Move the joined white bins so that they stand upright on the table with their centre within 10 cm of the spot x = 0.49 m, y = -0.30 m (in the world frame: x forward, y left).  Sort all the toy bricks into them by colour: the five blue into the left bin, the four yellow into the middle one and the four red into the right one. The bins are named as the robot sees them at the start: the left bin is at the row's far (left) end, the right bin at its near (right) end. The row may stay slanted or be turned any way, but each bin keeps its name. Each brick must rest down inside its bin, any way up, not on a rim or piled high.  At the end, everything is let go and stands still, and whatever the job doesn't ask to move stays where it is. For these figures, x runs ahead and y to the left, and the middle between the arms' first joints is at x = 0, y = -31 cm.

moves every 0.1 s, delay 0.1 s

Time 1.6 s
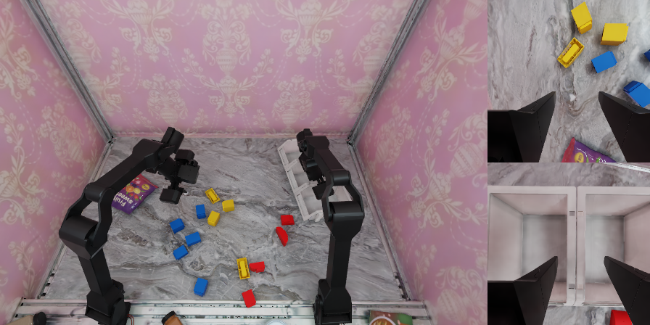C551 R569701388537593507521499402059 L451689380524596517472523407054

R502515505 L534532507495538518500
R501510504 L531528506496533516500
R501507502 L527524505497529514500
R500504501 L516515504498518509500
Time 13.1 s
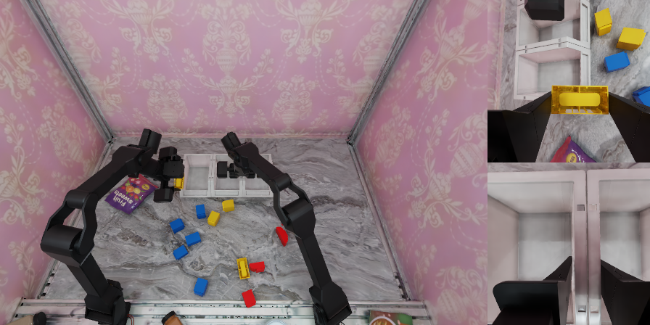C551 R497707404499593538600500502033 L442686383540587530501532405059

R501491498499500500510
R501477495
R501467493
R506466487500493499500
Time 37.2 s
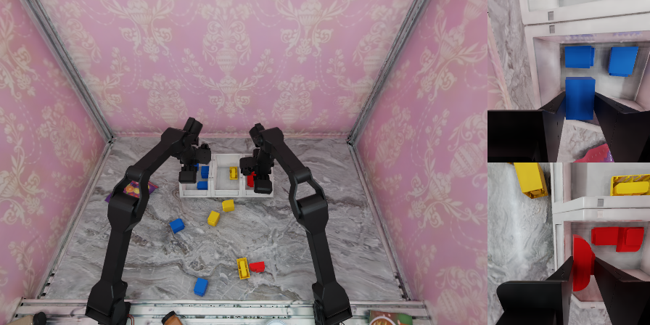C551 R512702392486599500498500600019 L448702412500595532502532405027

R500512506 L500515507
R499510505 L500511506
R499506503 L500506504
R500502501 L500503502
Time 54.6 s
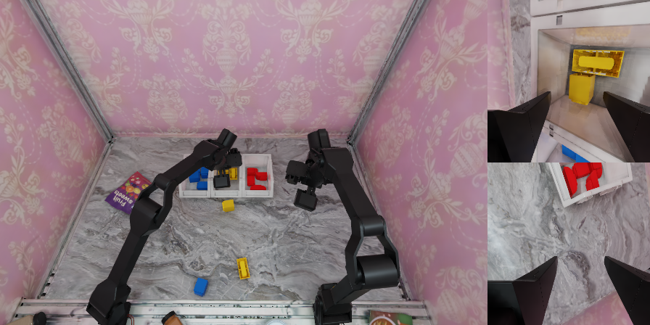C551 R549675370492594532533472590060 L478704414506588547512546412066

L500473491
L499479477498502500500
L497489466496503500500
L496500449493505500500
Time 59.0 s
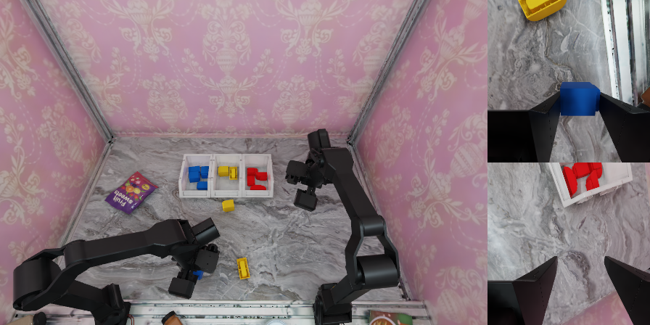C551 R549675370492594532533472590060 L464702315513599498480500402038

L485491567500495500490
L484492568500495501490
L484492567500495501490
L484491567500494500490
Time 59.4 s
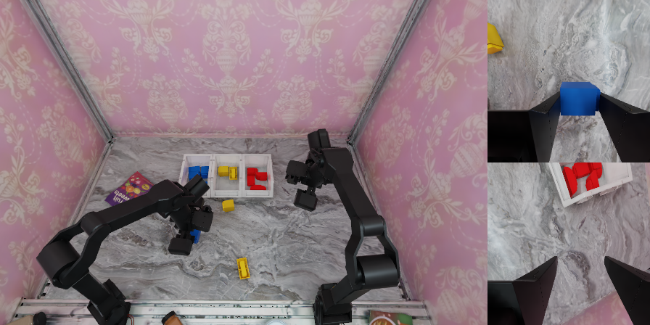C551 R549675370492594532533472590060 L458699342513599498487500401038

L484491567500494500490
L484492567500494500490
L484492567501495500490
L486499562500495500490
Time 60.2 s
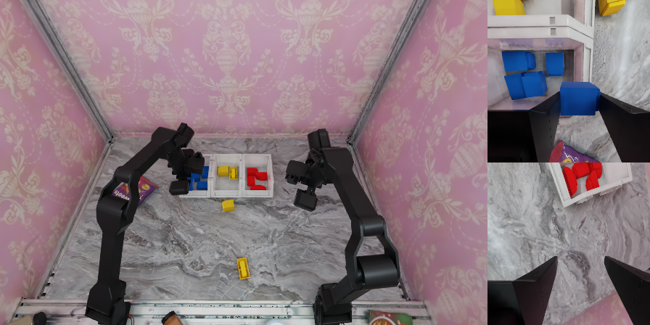C551 R549675370492594532533472590060 L448699390514599500501500400038

L498518517
L499517509
L500514505
L500509502
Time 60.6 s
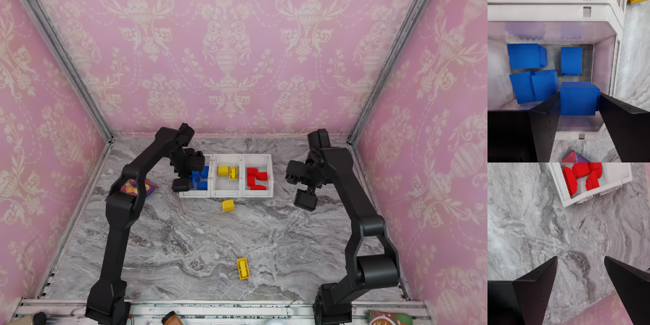C551 R549675370492594532533472590060 L447706396514599500502500400038

L500505500
hold
hold
hold
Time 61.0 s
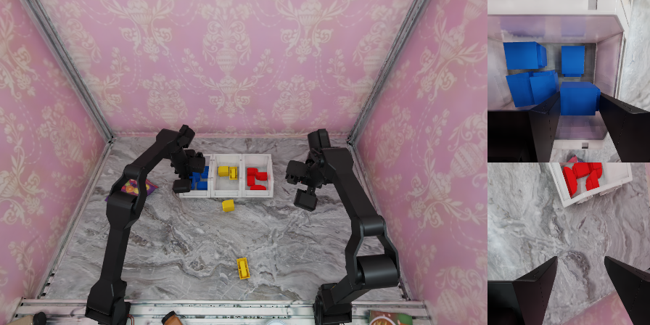C551 R549675370492594532533472590060 L447708396514599500502500400038

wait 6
L501500500500500500515
L500501500500499500515
L500501500500499500515
hold
hold
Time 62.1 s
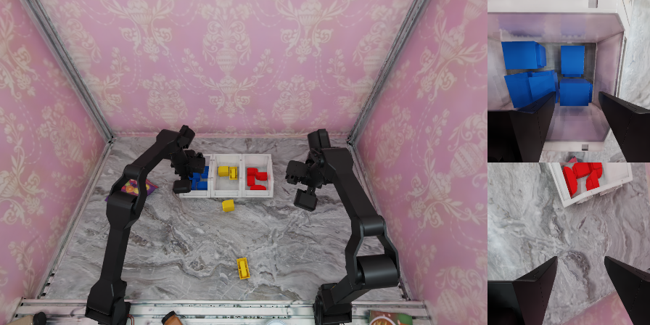C551 R549675370492594532533472590060 L447708396514599500502500400053

hold
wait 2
L500495499
L500491498
L501479495
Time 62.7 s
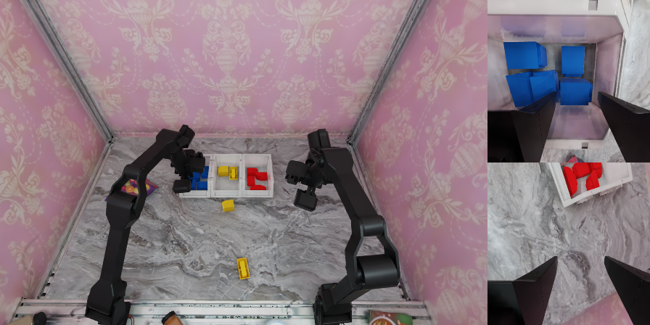C551 R549675370492594532533472590060 L447707396514599500502500400052

L501471492
L511471488501499500500
L521475483502497500500
L539489477503495500500
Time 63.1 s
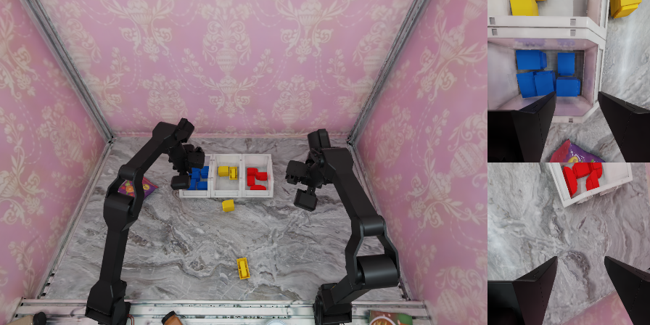C551 R549675370492594532533472590060 L450696393514599501503501400052

L550499473504493500500
L557505471504492500500
L557504470504491500500
L550503474504492500500
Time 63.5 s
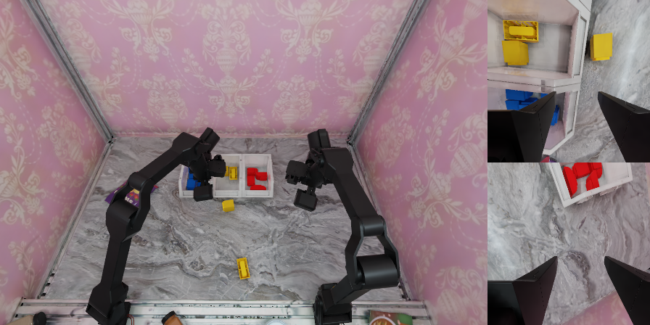C551 R549675370492594532533472590060 L470695382513599508513507401052

L543503477504493500500
L526502487502496500500
L514501493
L504500498
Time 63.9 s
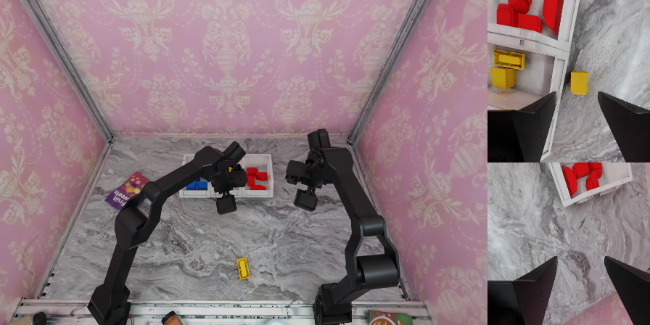C551 R549675370492594532533472590060 L484696374511598514521512403052

hold
hold
hold
hold
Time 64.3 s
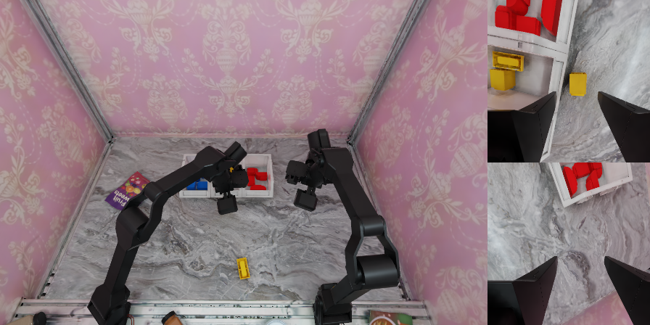C551 R549675370492594532533472590060 L485696374511598514520512403052

hold
L499507500500499500487
L499513501501499500487
L499523500
L498529500500500500506
L498528500
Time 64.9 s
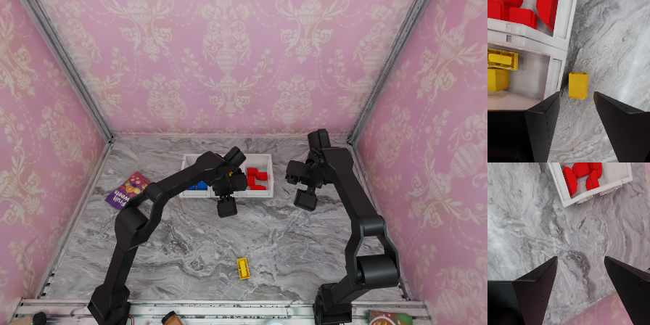C551 R549675370492594532533472590060 L484701374511598515521512403042

L499525501
L499520500
L499517500
L499510500
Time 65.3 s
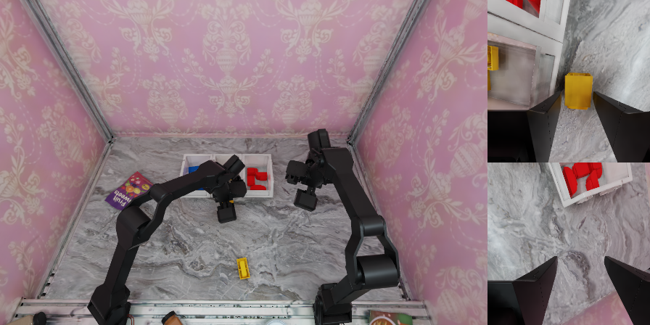C551 R549675370492594532533472590060 L483711374511598515521512403040

L500505500
hold
hold
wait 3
R497501497499501500495 L500500500500500500460
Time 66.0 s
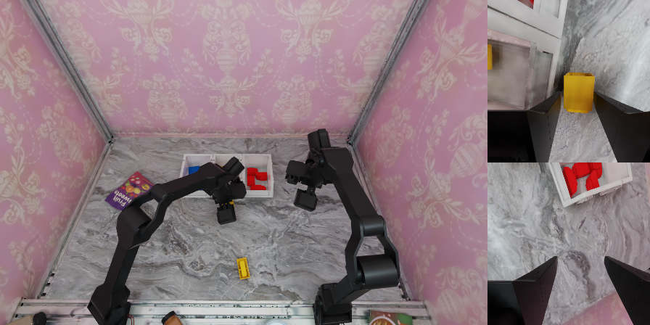C551 R549675370492594532533472590060 L483714374511598515521512403040

R495503495499503500495 L500500500500500500460
R486509484498508502500 L500499499500500500471
R478515474496514503500 L500497499500500500472
R467522463494519504500 L500486500500500500472
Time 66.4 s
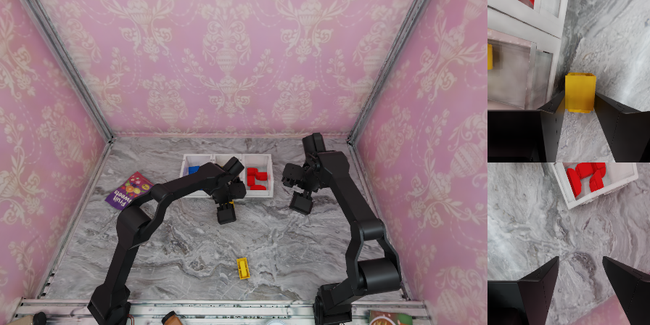C551 R545677366493595531540475588055 L483713374511598515521512403029

R463524458494522505500 L500474500500500500472
R461526454494524505500 L499465504502500500490
R461525454494524505500 L498462507503501501490
R460526454494524505500 L495468521506503504490
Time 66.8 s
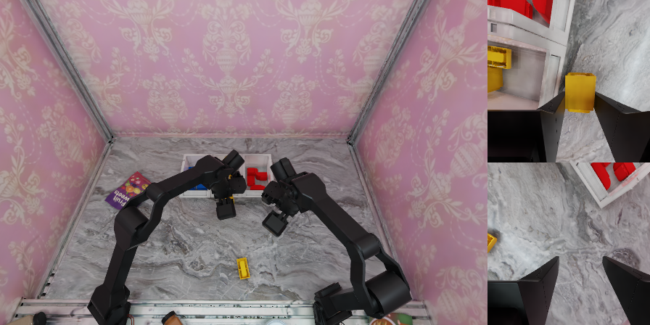C551 R529687349496597525566484573055 L483703375511598515521513403029

R460525455494524505500 L492473534509504505490
R461525454493524505500 L488491545512505507490
R461525454493524505500 L488502550514507508490
R465525460494521504500 L489512545512506508490
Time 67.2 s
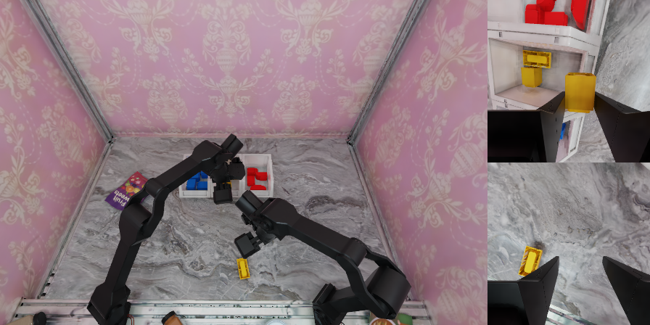C551 R515695333497598520585492552055 L481695386507597525515524404029

R470526465495518503500 L491513539511505507490
R478524475496513502500 L494516527508503504490
R483523480497510502500 L496517520505502503490
R488520488498507501500 L498517511503501502490
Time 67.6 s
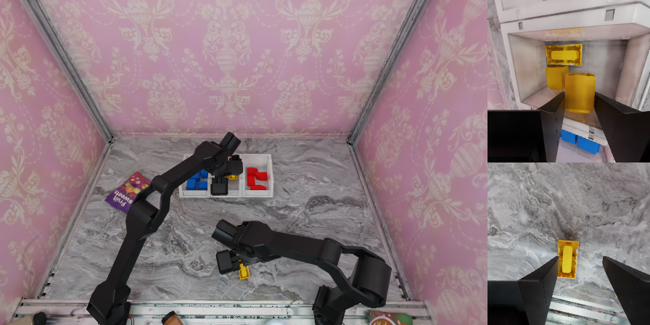C551 R502707318497599514596499527055 L477703402500592539503539408029

R491519491499505501500 L498517505
R496516496 L500512501
R499514498 L500510500
R500508500 L500507500
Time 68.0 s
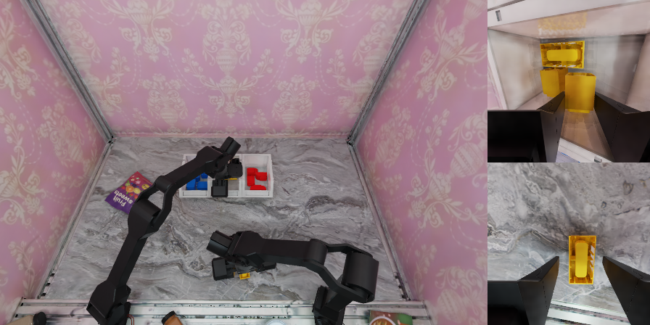C551 R499714315496599513598501521055 L477709404499591541502541409029

R500504500 L499503501
hold
hold
hold
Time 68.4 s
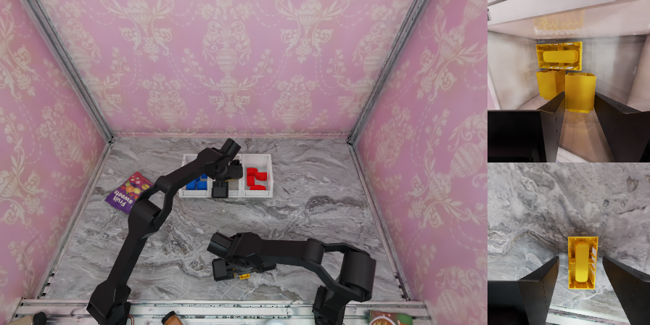C551 R499715315496599513598501521055 L477710404499591541502541409029

hold
R500500500500500500460 L499500501500500500532
R500500500500500500460 L501499500500500500532
R500500501500500499461 L500500499500500500529
R500500501500500500474 L500500500500500500508
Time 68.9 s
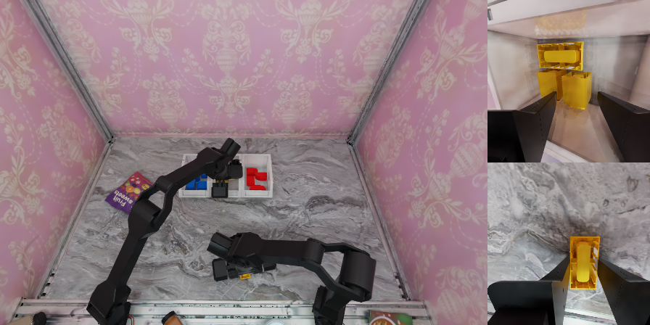C551 R499715315496599513598501521027 L477710404499591541502541409057

R500500500500500500474
R500500500500500500474 L501498500
hold
hold
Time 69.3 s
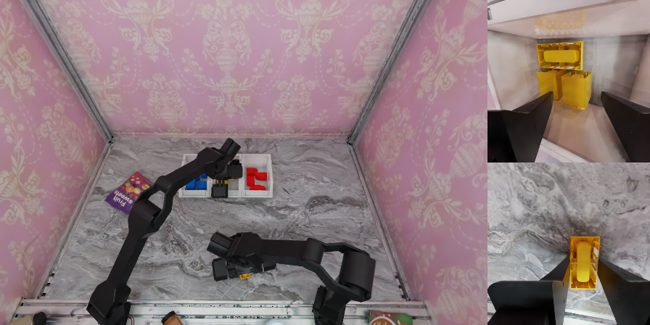C551 R499715315497599513598501521027 L477710404499591541502541409060

R500498500 L501495499
R501497500 L500490498
R500487500 L500477495
R500478500 L499466493
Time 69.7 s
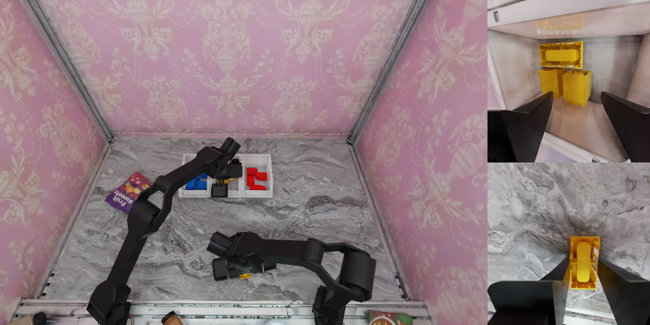C551 R499714315497599513598500521027 L476707403499591541502541409060

R497475509501495500490 L492459488500499499500
R497477518501491499490 L484458483499498498500
R491483535503482498490 L467468478498496497500
R489490547505476497490 L454476475497494495500
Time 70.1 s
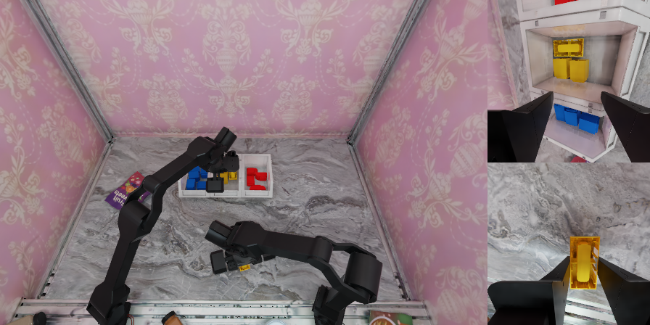C551 R498705320496599514596499530027 L472691398500591540504540409060

R486493558506471497490 L445483472497492495500
R485492562506469496490 L443485472497492495500
R485491563506468496490 L441486471497492494500
R485491562506468496490 L440486471497492494500
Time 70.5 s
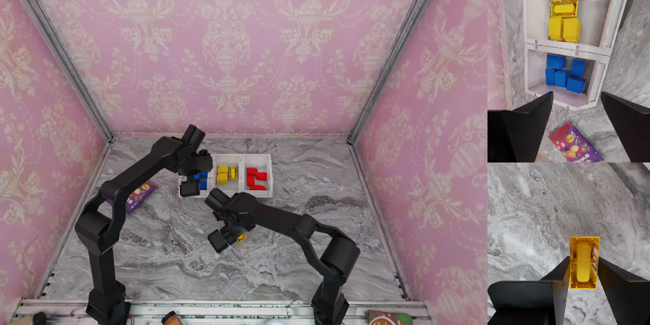C551 R493702344495598519576492565027 L450683388502593537517536408060

R485492562506468496490 L441487471497493494500
R485491562506469496490 L442486471497493495500
R485491561506469496490 L449489474497493495500
R485491560506469496490 L456490478498494496500
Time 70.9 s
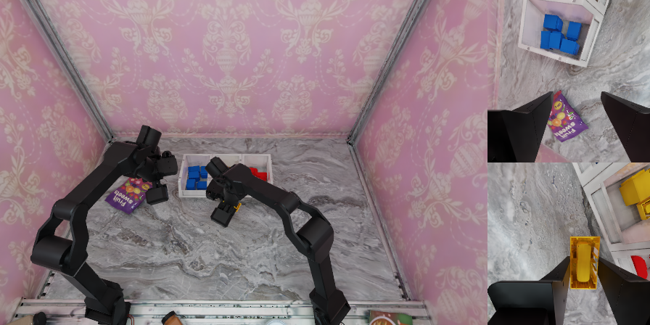C551 R487700369491597523540483590027 L427677377506594534530530410060

R487495554505473496490 L473493486499496497500
R490499547504477497490 L486496492
R493508535503484498490 L496499497
R494515526502489499490
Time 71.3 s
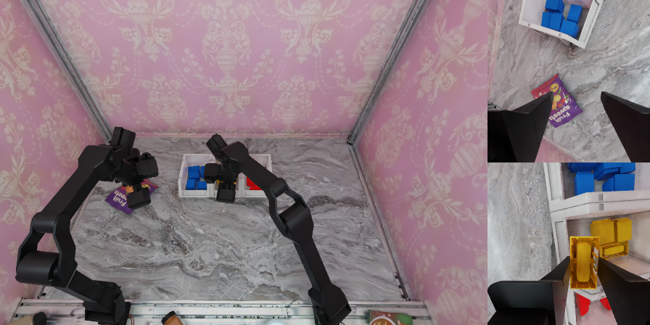C551 R483699390487596524505477597027 L417675372508594533535528411060

R497519514501494499490
R498520507
R499516504
R500513504
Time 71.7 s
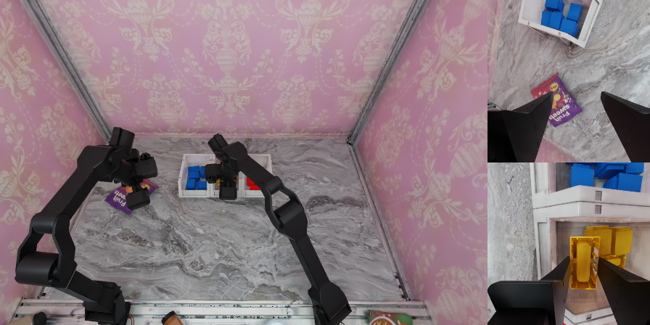C551 R482705395486596524497476597027 L417675371508594533535528411060

R500508502
R500504501
hold
hold
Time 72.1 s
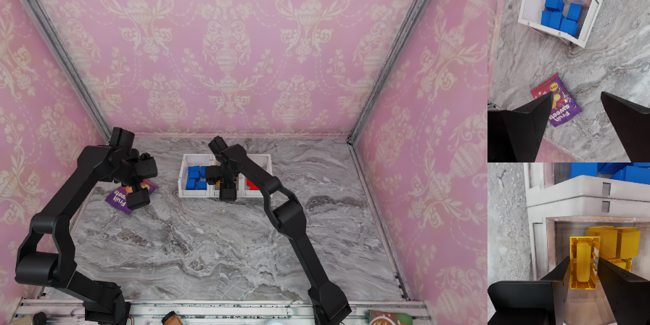C551 R482709396486596524498476597027 L417675371508594533535528411060

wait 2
R500500500500500500522
R501501500499500500521
R500500500500500500520
hold
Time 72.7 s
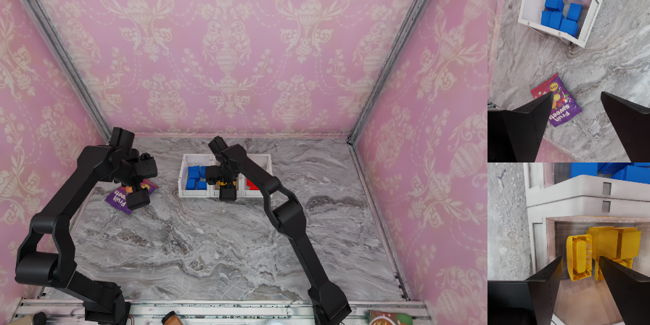C551 R482709396486596524498476597048 L417675371508594533535528411060

hold
hold
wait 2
R500496499
R500491498
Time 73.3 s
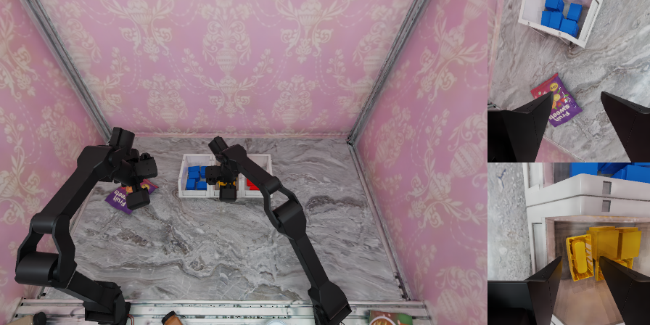C551 R482709396486596523498476597047 L417675371508594533535528411060

R502480495
R503472493
R516472489500503501500
R528475487500505501500
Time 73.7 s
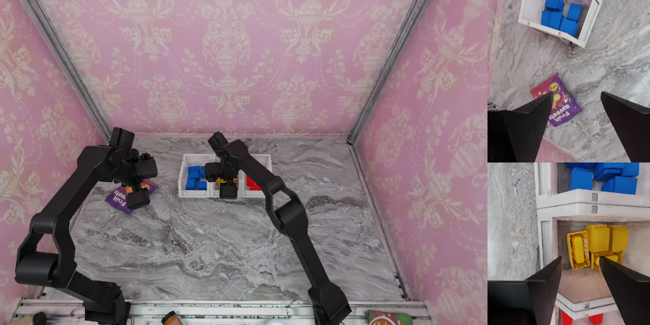C551 R482703394486596523497476597047 L417675371508594533535528411060

R545480484500507501500
R555481483501508501500
R561481481502509501500
R562481480501510501500
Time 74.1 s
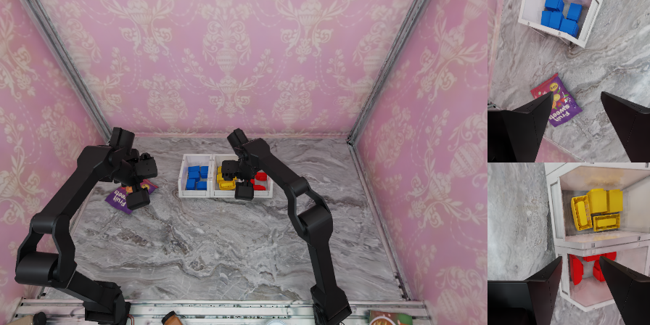C551 R501692387488596526508475596047 L417675371508594533535528411060

R562481479501510501500
R561480479501509501500
R561480479501509501500
R560480480502509501500
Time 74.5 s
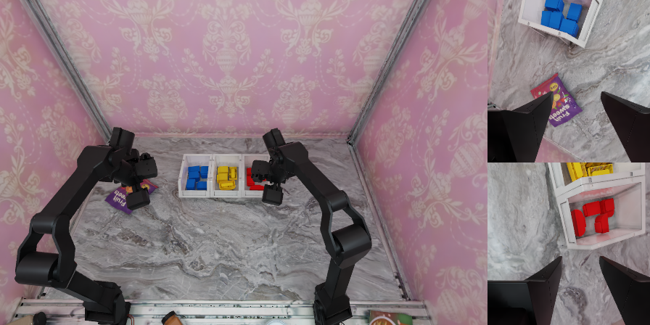C551 R526683378490595529522474594047 L417675371508594533535528411060

R554483482501508501500
R547484485501507501500
R528491490500504501500
R514495495501503500500
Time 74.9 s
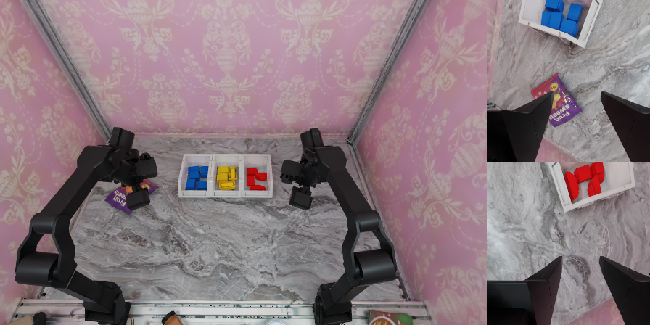C551 R545676372492595531531473591047 L417675371508594533535528411060

R504498498
R502499500
hold
hold
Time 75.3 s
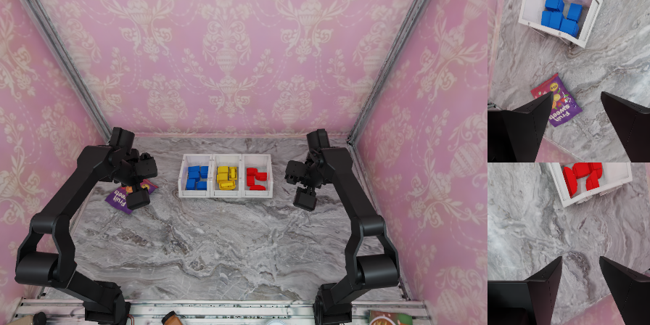C551 R548675370492594532533472590047 L417675371508594533535528411060

hold
hold
hold
hold
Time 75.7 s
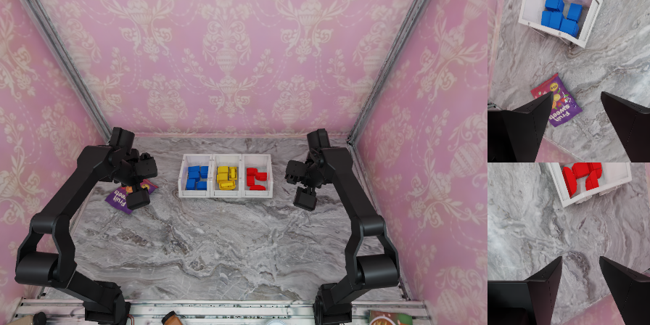C551 R548675370492594532533472590047 L417675371508594533535528411060

hold
hold
hold
hold
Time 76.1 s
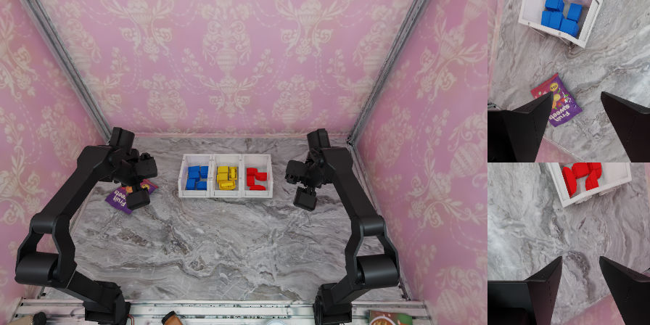C551 R549675370492594532533472590047 L417675371508594533535528411060

hold
hold
hold
hold
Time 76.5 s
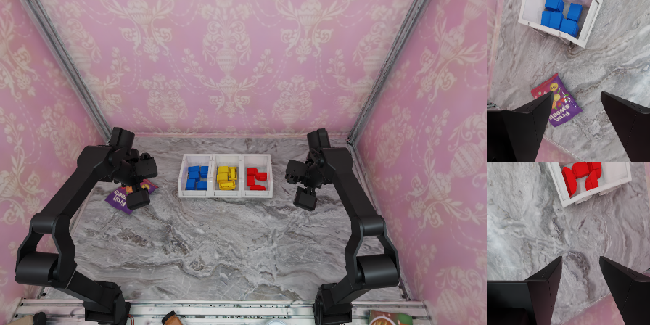C551 R549675370492594532533472590047 L417675371508594533535528411060

done
